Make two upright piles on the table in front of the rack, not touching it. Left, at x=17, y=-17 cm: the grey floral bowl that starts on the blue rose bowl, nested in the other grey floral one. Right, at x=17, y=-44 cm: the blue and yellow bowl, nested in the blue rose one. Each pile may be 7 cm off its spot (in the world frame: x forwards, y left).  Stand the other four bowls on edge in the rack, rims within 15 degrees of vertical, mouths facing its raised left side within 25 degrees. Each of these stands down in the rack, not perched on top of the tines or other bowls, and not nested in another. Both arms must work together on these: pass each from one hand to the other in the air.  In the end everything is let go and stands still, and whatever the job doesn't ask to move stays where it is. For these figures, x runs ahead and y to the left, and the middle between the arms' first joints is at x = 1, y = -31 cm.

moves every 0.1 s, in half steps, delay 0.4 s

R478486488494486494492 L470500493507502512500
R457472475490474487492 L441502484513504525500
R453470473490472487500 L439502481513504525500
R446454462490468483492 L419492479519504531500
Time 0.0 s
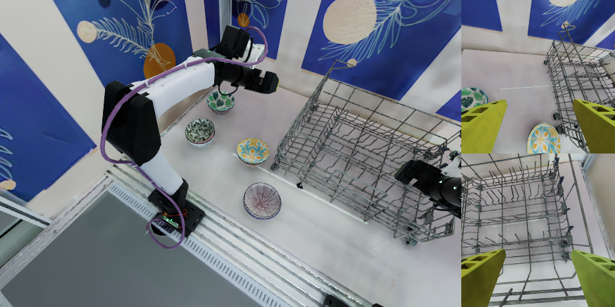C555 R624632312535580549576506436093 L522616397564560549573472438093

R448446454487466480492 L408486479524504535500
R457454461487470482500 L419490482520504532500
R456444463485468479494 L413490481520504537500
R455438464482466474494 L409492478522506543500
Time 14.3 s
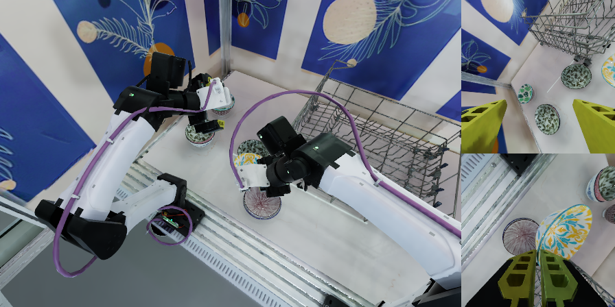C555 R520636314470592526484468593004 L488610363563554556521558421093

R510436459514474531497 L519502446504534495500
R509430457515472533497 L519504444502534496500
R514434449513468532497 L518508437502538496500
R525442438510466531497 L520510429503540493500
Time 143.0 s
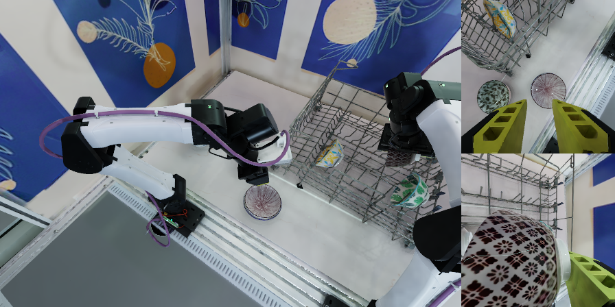C555 R621626334560580506570451448061 L521634322551586503507499400034

R519530481482506490490 L452542494471472537500
R517530482483506492490 L453538496473474536500
R512524485487504494490 L453536500473476536500
R507510489492504495490 L452536499474476537500
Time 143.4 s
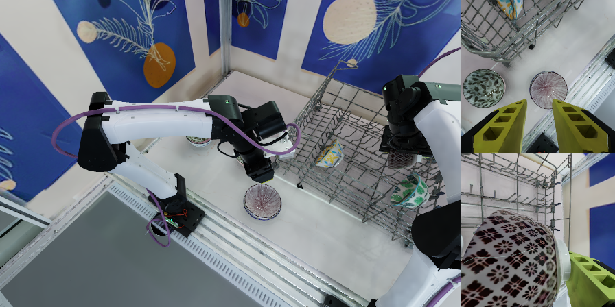C555 R622626334562578506569449448061 L522639325541591498523488404034

R503498493 L452534494477480535500
R501494497 L450530488479486531500
R498496497 L448524487484490528500
R498498497 L448522487485492526500
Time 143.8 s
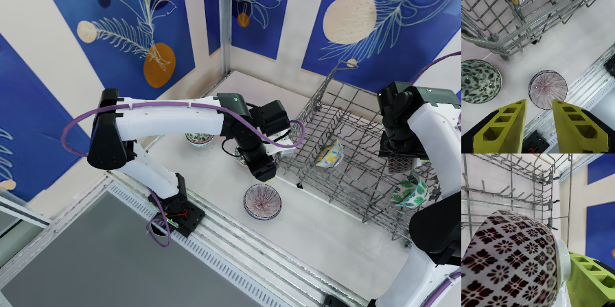C555 R624630333565576499566443451061 L522641327536593495533482408034

R496498498 L448520487486492527500
R496498498 L449520486488492526500
L449520486488492526500
L452520487489494523500
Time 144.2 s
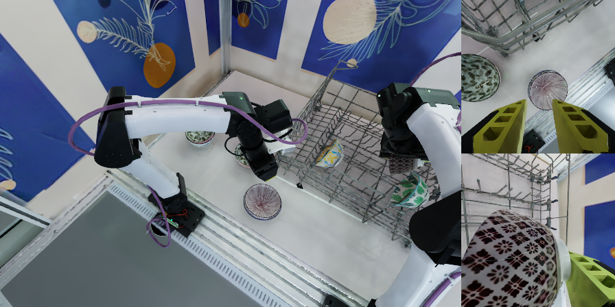C555 R624630333566575499565443450061 L522642327534594493536480409034

L458518488490496522500
L465514489492498517500
L473510491496500512500
L482506494498500508500
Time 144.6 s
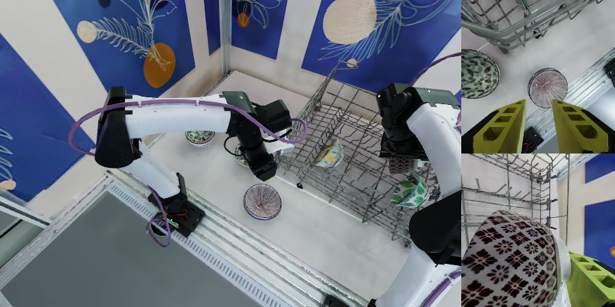C555 R624630332566575498565442450061 L520643327531595491539479411034

L489504497
L494504499
hold
hold
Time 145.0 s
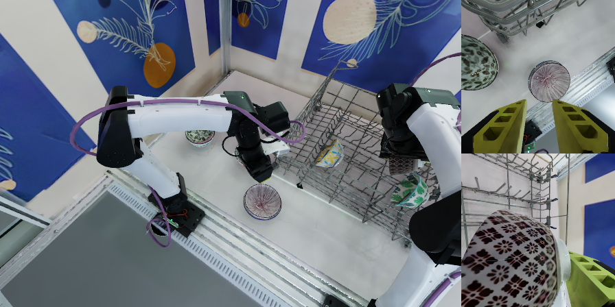C555 R624630332566576498565442450061 L517644326525596489542478412034

hold
R501508502498500501490
R500514500497502502490
R500520500
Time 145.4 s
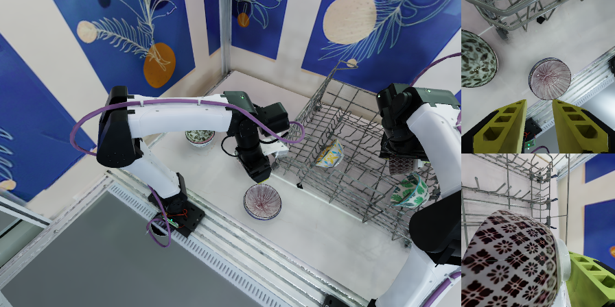C555 R624630332566576498565442450061 L516645325524596488542479412034

R500520500
R500524500494502501490
R499530498492502502490
R499534498492504502490
R501534497492504502490
R500528496492502502490
R500522496494502501490
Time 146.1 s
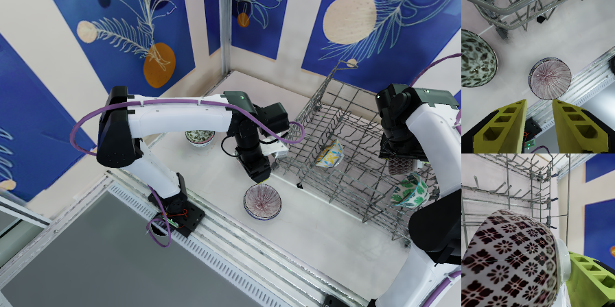C555 R624631332565576497565442450061 L516645325524596488542479412034

R499518494494502501490
R499518494494502501490
R499518494494500501490
R500518496494500501490
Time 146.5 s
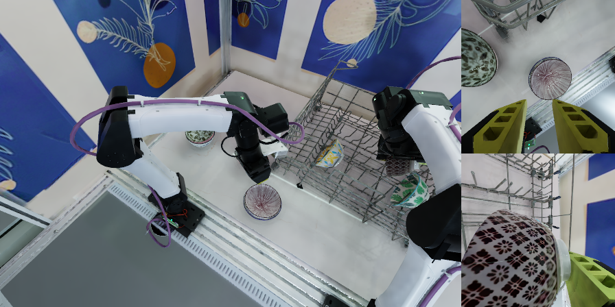C555 R624633332565576495564442451061 L516645325524596488542479412034

R500516496494500501490
R500514496
R500512496
R500506496
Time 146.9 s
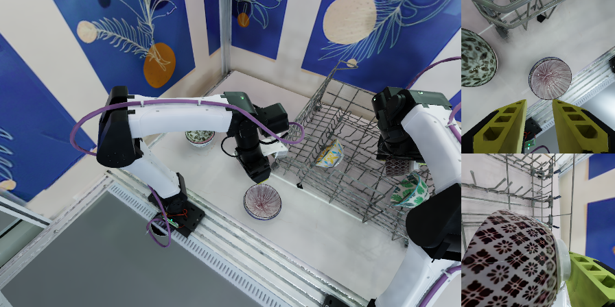C555 R624633332565576495564442450061 L516645325524596488542479412034

R500502496
hold
hold
hold
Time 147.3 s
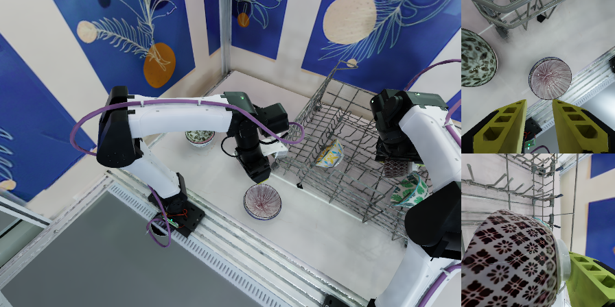C555 R624635332565576493564441452061 L516645325524596488542479412034

hold
R501506502 L498520497487490501500
R499514503503500501490 L496544493476480503500
R499522506 L491562494467472508500
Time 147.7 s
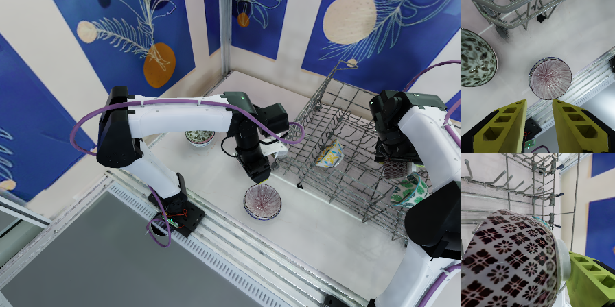C555 R624636332565576493564440452061 L516645325524596488542479412034

R497522511507500500490 L497566495465470508500
R499518517512500500490 L507544496473478502500
R498518520513500499490 L514524496483488499500
R495516519513500499490 L524520497490494492500
R494514520513500499490 L529530501494496487500
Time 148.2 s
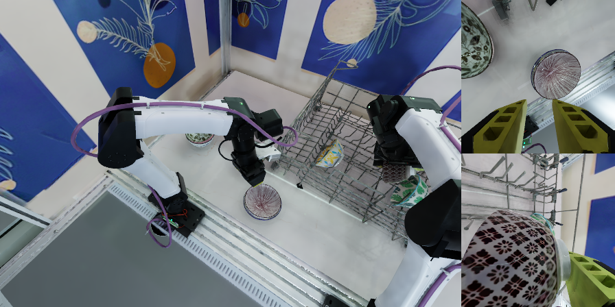C555 R624640330564576489565439455061 L511654325518596481553474420034

R494510520512502500490 L524544497493498493500
R493508516510502501490 L520542495494498494500
R492508514508502502490 L522534494494498494500
R491508512508500502490 L522522494494498494500
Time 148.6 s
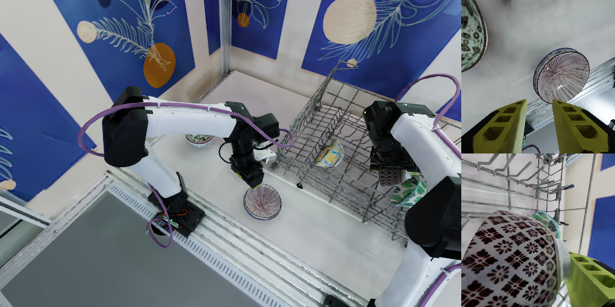C555 R624644330564576489565439455061 L511658325519596478557471423034

R491514512505502504490 L520512495494498494500
R489520513501502506490 L517506494492500495500
R487522513498504508490 L512504493493500497500
R488518512500504507490 L511504491493500497500
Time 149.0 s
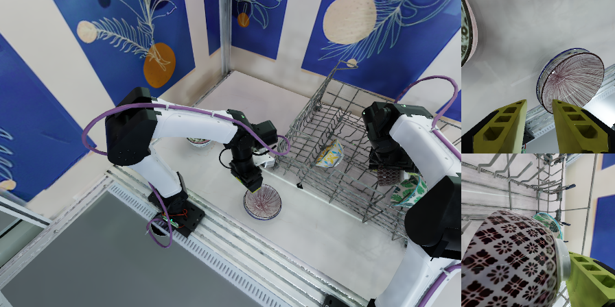C555 R624645330564576489564439453061 L512664325519596477558471424034

R490516511499504510490 L511504491493502497500
R495508510500506512490 L509504492493500497500
R495504510499506510490 L509504492493500497500
R495502510502504508490 L509504492494500499500
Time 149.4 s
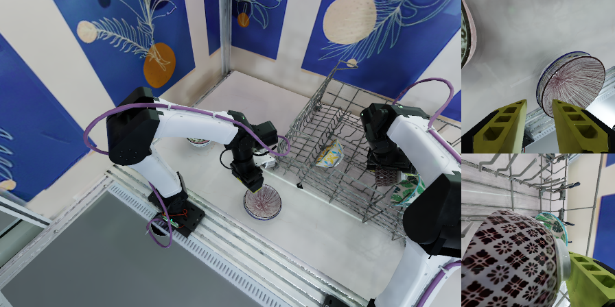C555 R623648331563577488564440453060 L512664325520595478558470424034

R494502509504502507490 L506502494
R494500509504502507490 L504500495
R494500509504502507490 L503498498
R494500509504502507490
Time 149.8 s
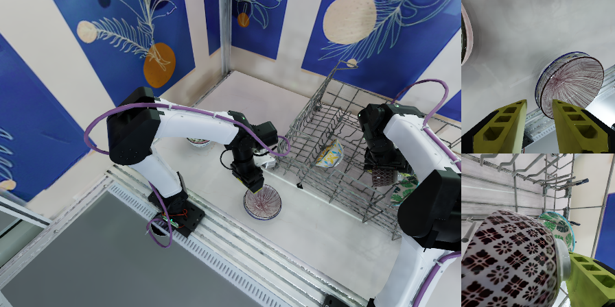C555 R623649332561578485565440453060 L513665324520595476558469425034

R494500509504502507490
R494500509505500504490
R494500509
R495502508
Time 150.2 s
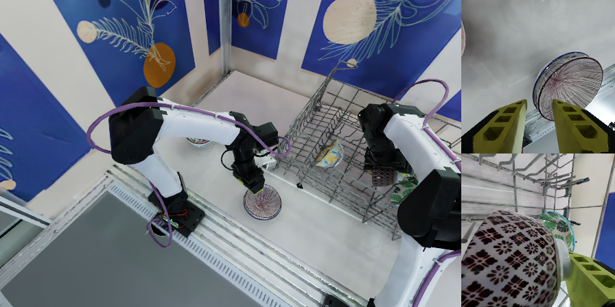C555 R623649332560578485565441453060 L513665324520595475558468425034

R497502507
R497502507
R497500507
R499500506
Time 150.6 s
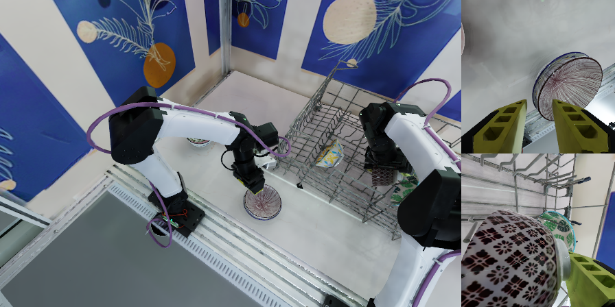C555 R622649332559579485566442452060 L513665324520595475558468425034

R500500504
R500500504
R500500504
R500500504
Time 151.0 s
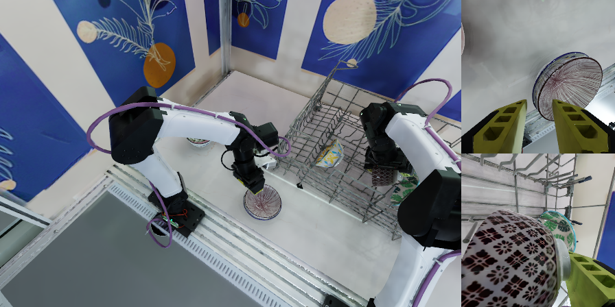C555 R622649332559580485566442452060 L513665324520595475558468425034

R500500504
R500500504
hold
R498506501499502506490
R497512499497506511490
R496516498496506517490
R493522497495506519490
R491522496496504521490
R489522497497504523490
R489522497497504523490
R490522499500502523490
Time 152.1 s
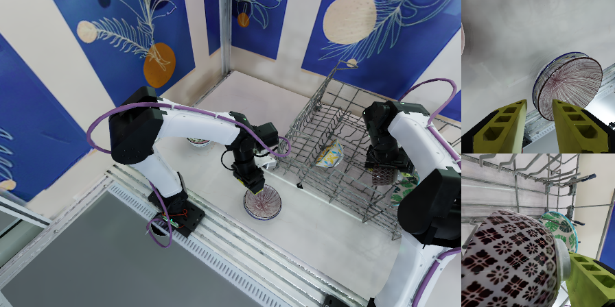C555 R623650332554583484567446449060 L513665324520595475558468425034

R489522502500502523490
R490522504502502522490
R490524506506502525490
R489526509510502527490
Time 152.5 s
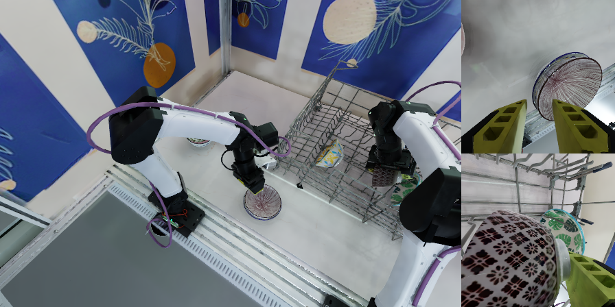C555 R623652331547587482570452448060 L514665324521595475558467425034

R489528509514502531490
R492530510520502532490
R492532510524502535490
R493520507526500531490
